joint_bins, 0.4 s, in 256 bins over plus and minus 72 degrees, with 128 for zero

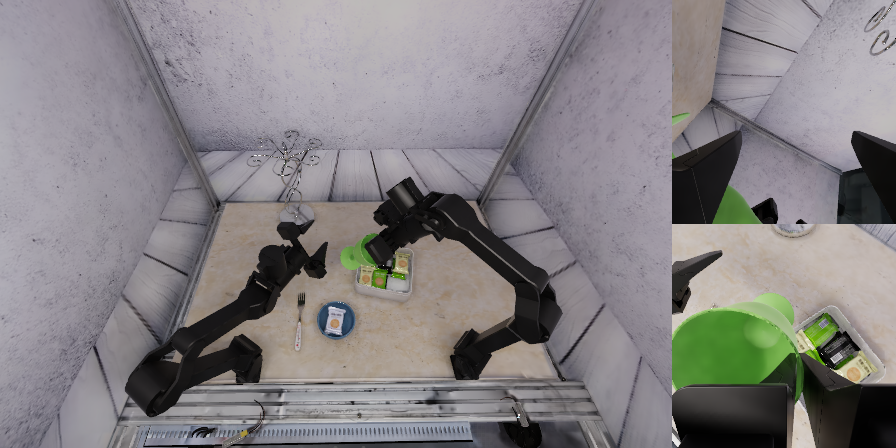R joints 43 83 94 -70 -1 1, 248 -71 272, 37 36 -85, 68 -74 -2, 1. L joints -33 56 25 31 0 -122, 294 107 252, 83 -56 -1, 30 44 85, 79. Camera -216 62 878, 66 -1 -75, -1 -100 0

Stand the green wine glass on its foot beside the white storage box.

134 128 124 102 125 124 0 128 128 127 128 128 128 234
